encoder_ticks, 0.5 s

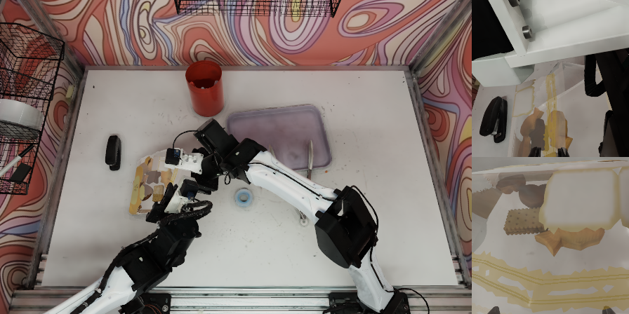R joints 48 129 108 -37 -28 -30, 317 161 97, -3 67 -74, 100 -4 -7, 66. L joints -48 57 23 1 -51 7, 274 193 148, 93 12 -35, -9 -85 -52, 13. Camera 34 34 906, 39 0 -92, 0 -100 0
2595,3521,3280,1631,1733,1703,66,1506,2697,2314,2058,1472,2133,13

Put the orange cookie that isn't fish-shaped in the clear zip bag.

2531,3400,3211,1564,1714,1657,55,1506,2698,2315,2047,1463,2131,0
